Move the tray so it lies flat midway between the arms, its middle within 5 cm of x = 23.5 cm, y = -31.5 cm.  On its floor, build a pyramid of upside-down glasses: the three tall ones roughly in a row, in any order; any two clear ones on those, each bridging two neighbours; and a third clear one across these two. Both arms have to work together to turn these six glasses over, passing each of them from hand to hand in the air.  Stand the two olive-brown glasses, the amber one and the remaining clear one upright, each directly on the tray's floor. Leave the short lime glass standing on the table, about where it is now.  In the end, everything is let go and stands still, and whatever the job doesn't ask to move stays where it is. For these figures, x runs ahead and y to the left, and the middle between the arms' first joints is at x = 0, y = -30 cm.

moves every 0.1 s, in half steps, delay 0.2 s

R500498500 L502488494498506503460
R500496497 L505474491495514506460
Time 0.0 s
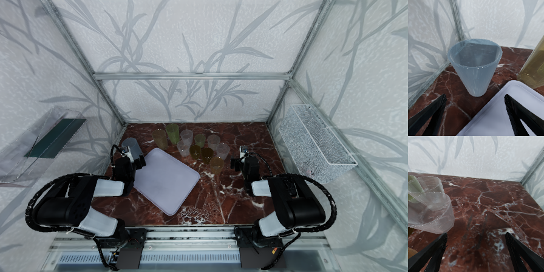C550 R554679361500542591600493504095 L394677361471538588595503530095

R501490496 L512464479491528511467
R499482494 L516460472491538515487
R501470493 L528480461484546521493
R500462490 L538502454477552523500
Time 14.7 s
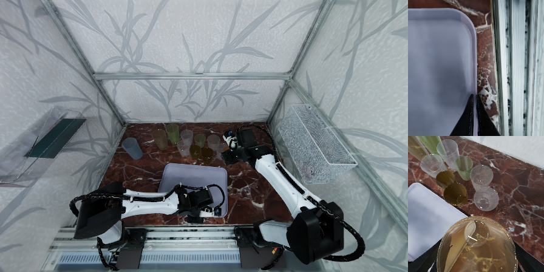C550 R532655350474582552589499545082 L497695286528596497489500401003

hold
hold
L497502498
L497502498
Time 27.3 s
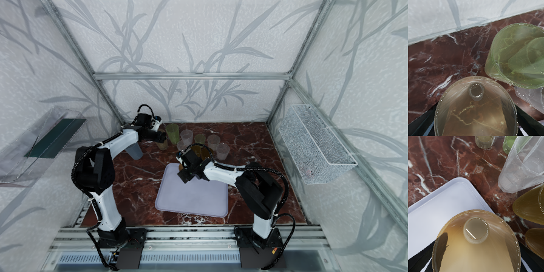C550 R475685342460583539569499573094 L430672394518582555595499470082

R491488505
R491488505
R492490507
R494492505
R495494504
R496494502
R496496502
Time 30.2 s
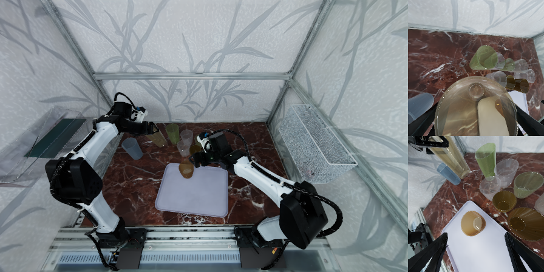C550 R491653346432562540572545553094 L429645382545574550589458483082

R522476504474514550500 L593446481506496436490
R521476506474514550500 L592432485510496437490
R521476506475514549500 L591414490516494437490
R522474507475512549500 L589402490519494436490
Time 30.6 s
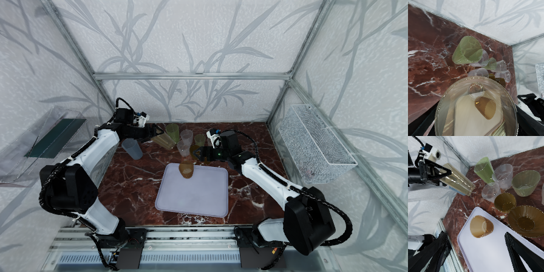C550 R495648348424550542565564541094 L438648376558567547578438493082

R524472508476514550500 L587400489519494436490
R525472510476514550500 L585400488517494435490
R525472510476514550500 L582400485517494435490
R527470514476514550500 L581398484519494433490
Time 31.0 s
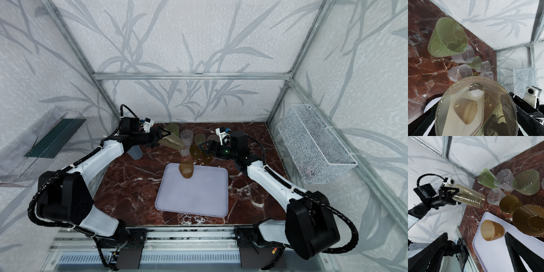C550 R500642350418535545550582528094 L450647372569553550560420501082

R529470515476516550500 L578392484519494433490
R518482509485510536500 L556390496522496449490
R517484508484510533500 L550388498524496453490
R517486508486508532500 L541390499525494454490
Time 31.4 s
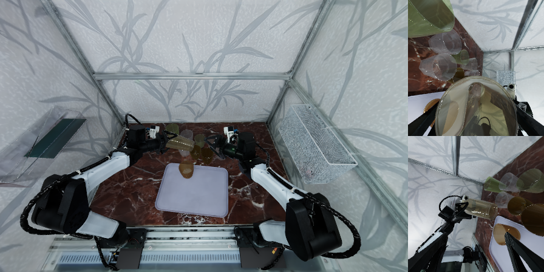C550 R505636353416519551529595513094 L463647366578535552535407510082

R521490512485510529500 L542400492524494456490
R517498508488508521500 L532408494524496466490
R505506506491506518500 L526404500524496468490
R498514506489506517500 L522404502525494471490
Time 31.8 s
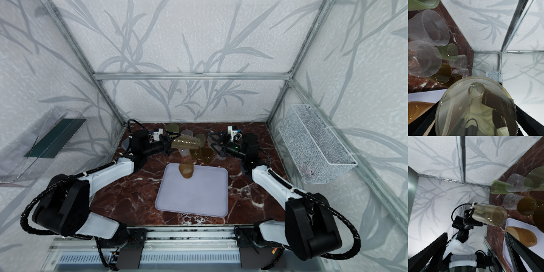C550 R507631355416509554515599507094 L469645364580523555520403511082

R495518509489508514500 L524412498524496473490
R496524512487508513500 L524420496522496474490
R495530514489510511500 L520422497522496474490
R495534516487510510500 L517424498521496476490
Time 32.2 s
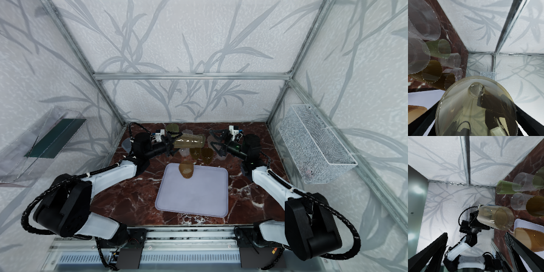C550 R506627355416503554507600506094 L472642363580516557512401511082

R497536518487510510500 L518426499521498476490
R499534517490510507500 L514428501522498479490
R502536514490508503500 L510432503521498483490
R501538511492506501500 L508438503520500487490
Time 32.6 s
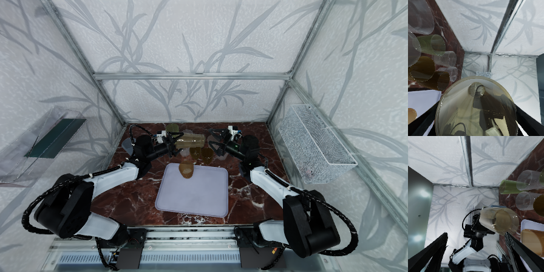C550 R505627356417499556501600503094 L474640362580511558506401511082

R503540510491506498500 L505442504519500489490
R503542510492506497500 L505444504520500490490
R502536507492504497500 L505444504520500490490
R499522504 L506446502519500492490
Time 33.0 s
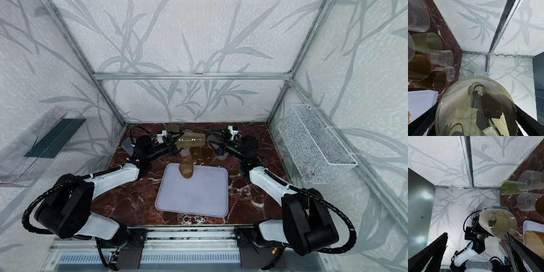C550 R505628357418499557500600502094 L475639362580509559503401511082

R499506502 L506454502516502492490
L503462502512502494490
L502470504508500496490
L500480503507500498490
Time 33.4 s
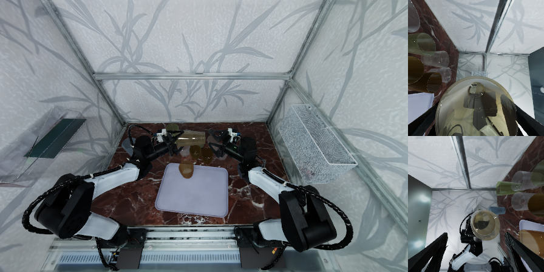C550 R505632357419501558501600498094 L475635362580504559501400505082

L499492502
L500500500
hold
hold
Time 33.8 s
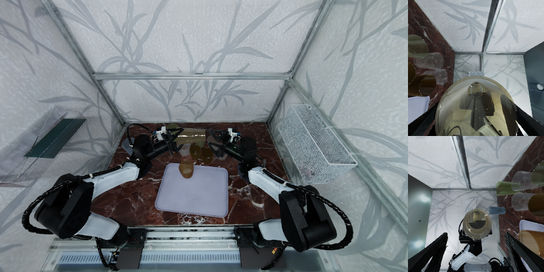C550 R505631357419501558501600499094 L475632363580500559499400502082

hold
R485502509
R470502520
R456500524
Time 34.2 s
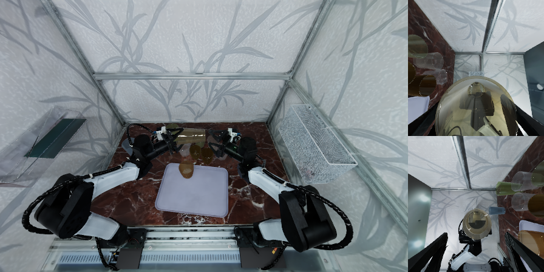C550 R505632357419501558501600499094 L475632363580500559499400502082

R455488529
R462474526508504503500
R470472525508506503500
R476474524508506503500
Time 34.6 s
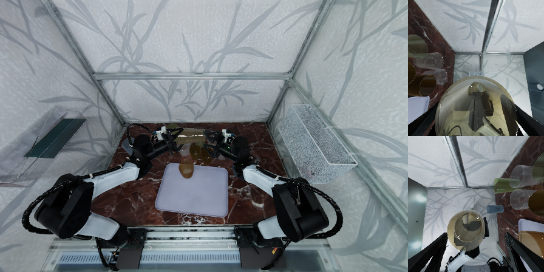C550 R498635359418504556502600496094 L475632363580500559499400502082

R480474523506504502500
R484474521506504502500
R487474517506504502500
R485480516505502504500
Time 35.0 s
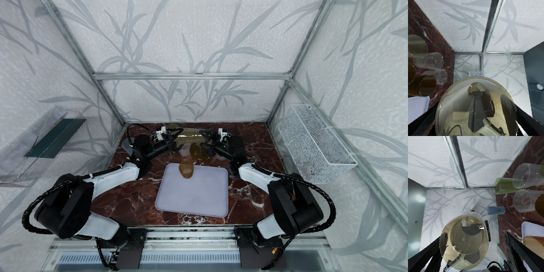C550 R494635361418504557502600497094 L475632363580500559499400501082

R483484515
R486484515
R490480513505502504500
R493480509
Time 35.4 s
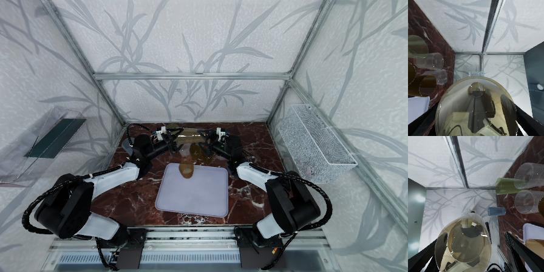C550 R492635362418503558502600497094 L475632363580500560499400501082

R495480509
R495480509
R497480510
R497482508
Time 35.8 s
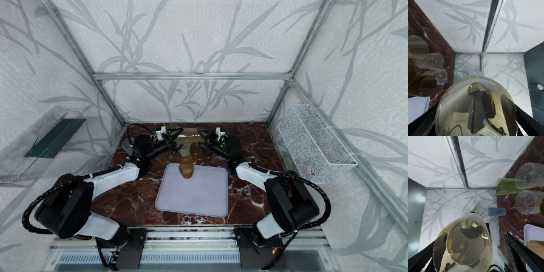C550 R492635362419503558502600498094 L475632363580500560499400501082

R498488506
R499494502
hold
hold
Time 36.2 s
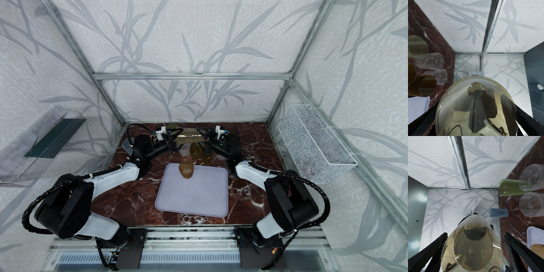C550 R491633363419501558501600500094 L475632363580500560499400501082

hold
R500500500498500499460
R500500500500500500460
R500500500500500500477
R500504500498500499486
